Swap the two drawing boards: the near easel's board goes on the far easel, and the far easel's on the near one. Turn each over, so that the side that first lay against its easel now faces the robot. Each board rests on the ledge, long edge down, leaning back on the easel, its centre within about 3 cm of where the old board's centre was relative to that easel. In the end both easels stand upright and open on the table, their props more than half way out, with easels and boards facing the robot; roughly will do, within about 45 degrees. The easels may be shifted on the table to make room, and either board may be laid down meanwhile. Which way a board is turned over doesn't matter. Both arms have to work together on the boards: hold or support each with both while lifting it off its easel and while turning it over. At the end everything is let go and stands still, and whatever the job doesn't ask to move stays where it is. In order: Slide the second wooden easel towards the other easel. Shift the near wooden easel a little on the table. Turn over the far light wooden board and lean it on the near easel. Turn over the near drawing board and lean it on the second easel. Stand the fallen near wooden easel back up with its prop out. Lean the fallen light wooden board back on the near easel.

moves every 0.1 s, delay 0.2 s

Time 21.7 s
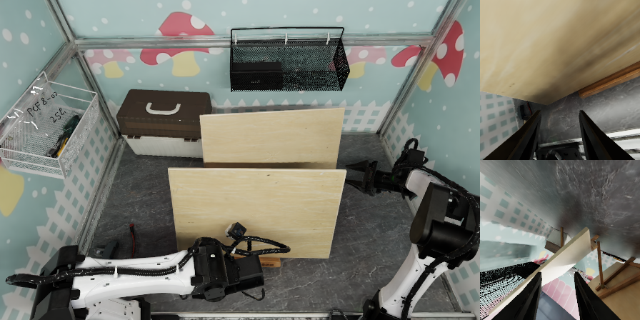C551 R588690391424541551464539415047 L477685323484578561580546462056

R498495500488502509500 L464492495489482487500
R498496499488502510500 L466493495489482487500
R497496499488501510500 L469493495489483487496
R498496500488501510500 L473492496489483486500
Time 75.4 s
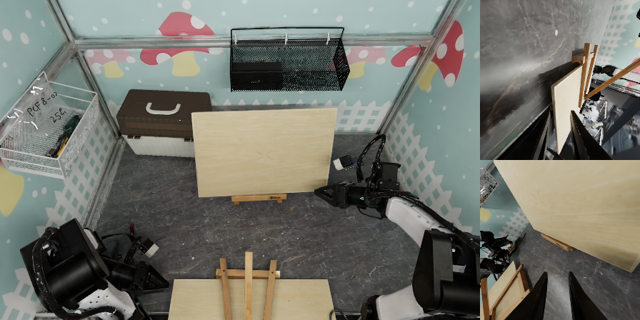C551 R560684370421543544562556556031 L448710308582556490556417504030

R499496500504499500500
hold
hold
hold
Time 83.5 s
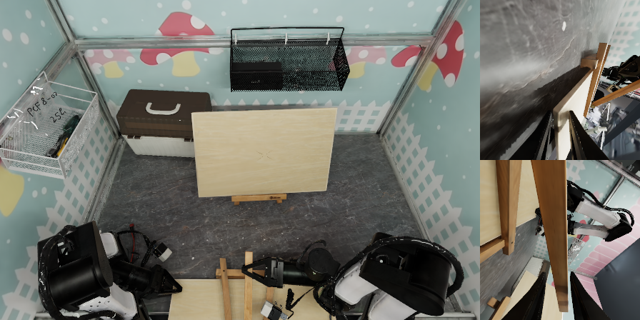C551 R501687312401504510493408462035 L456717307580559488560420505026

L505500499
L504499499
L503499500
hold
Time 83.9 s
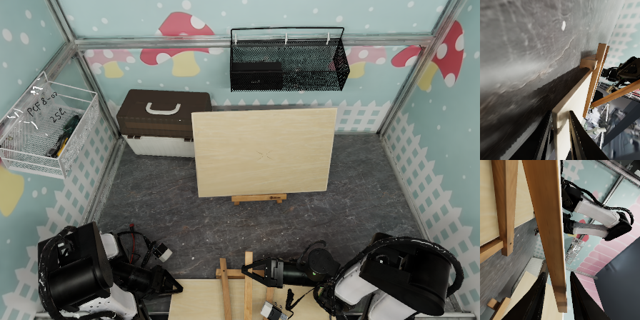C551 R501687312401504510493408463035 L456717307581558490559419506026

hold
hold
hold
R500500500500500500491
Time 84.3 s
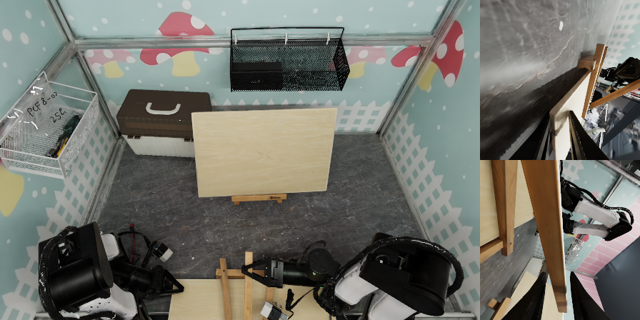C551 R501687312401504510493408463035 L457717307581558490558419506026

R500500500500500500491
R500500500500500500482
R500500500500500500482
R500500500500500500485
R500500500500500499489
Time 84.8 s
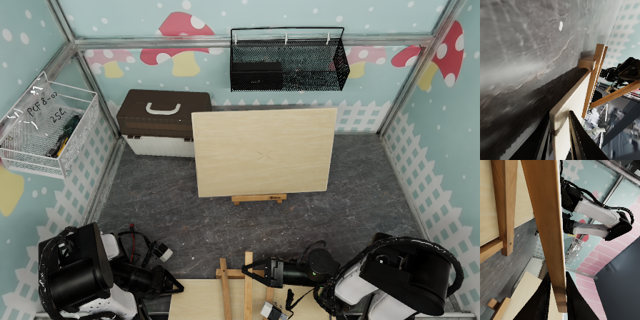C551 R501687312401503510493408462014 L457717307581558490558419506026

R500501499499499499490
R500501499499499499495
R500501499499499499495
R500501499499499499495
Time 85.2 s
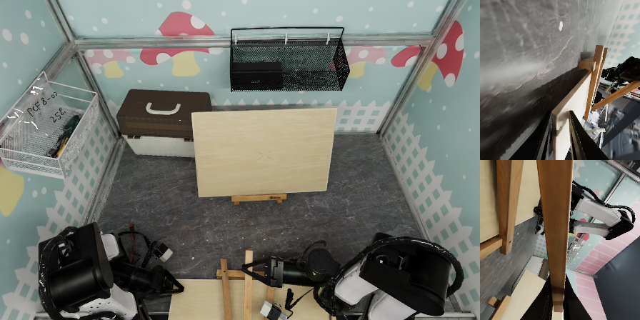C551 R501687313401503511493408462012 L457717307581558490558419506026

hold
hold
hold
hold
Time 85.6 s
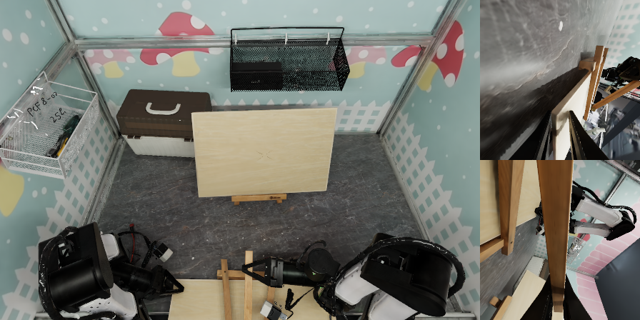C551 R501687313401505511492408463012 L457717307581558490558419506026

R499498500
R499498500
R499498500
R500498500
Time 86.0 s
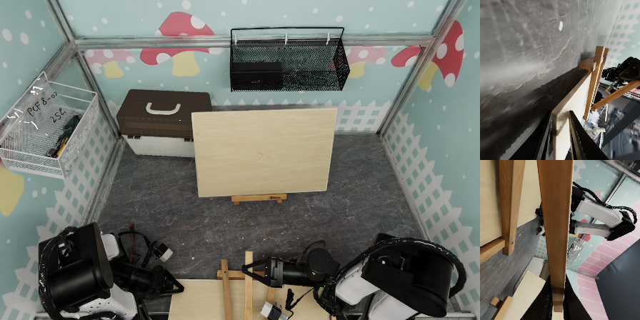C551 R501688313401505511491407463012 L457717307581558490558419506026

R500498500
R500498500
R500498500
R500498500
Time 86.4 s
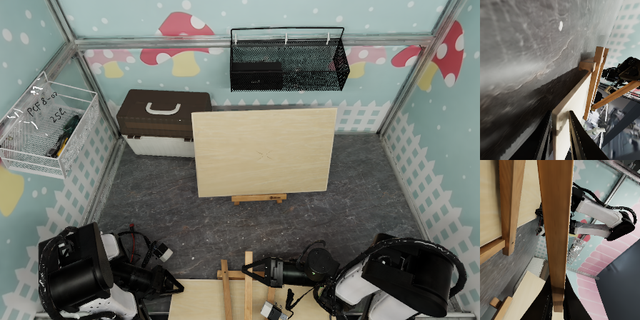C551 R501688312401505510492407463012 L457717307581558490558419506026

R500498500
R500498500
R500498500
R500498500
R500498500
R500498500
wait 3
R500495505500500501490
R500492510499499502490
R500486519498498503490
R500483525496498503490
R500483528496498501490
R500484527495498500490
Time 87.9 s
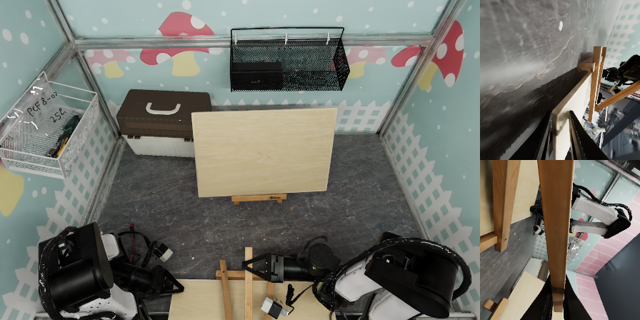C551 R501683317400501508496406465012 L457717307581558490558419506026

R500485527494498499490
R500488528492498498490
R500490530490499498490
R499492532488499498490
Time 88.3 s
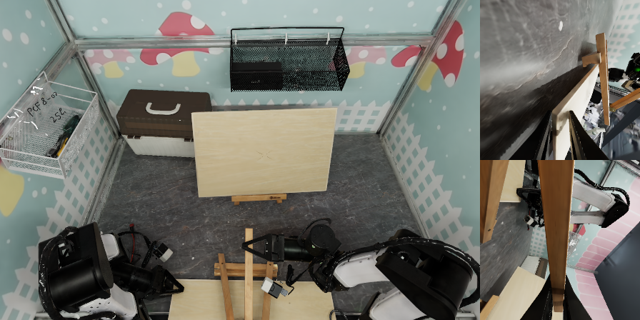C551 R501676326400498506499405469012 L457717307581558490558419506026

R499496533485499497490
R499501535481499497490
R498510536477499496490
R498516537473499496490
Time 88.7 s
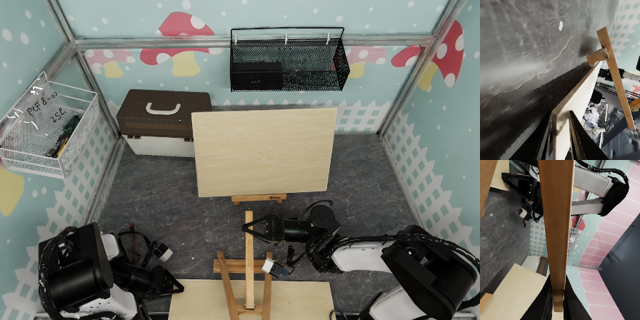C551 R501670336400498505501402479012 L457717307581558490558419506026

R498519535472499497490
R499520533471499498490
R499522531471499498490
R499522529472499499490
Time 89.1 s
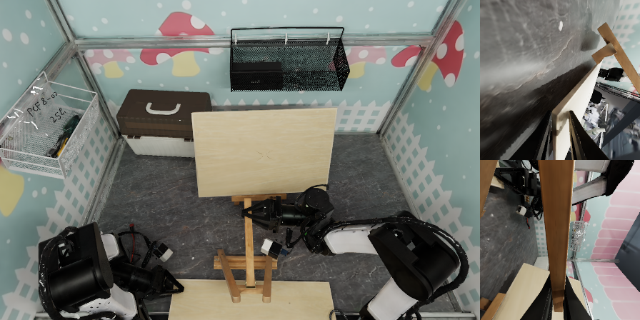C551 R501673347400501505500400503012 L457717307581558490558419506026

R499522528473500499490
R500524527473500499490
R500527525472501499490
R500527523473501499490
